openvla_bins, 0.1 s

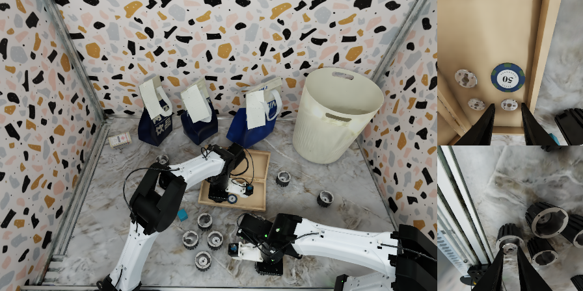R 138 346 770, -3 62 78, 12 -78 62, 23. L 2 183 947, -2 60 80, -13 79 -60, 42. Camera 868, 2 -63 -78

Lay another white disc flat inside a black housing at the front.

128 128 128 128 128 128 35 128 128 128 128 128 128 117
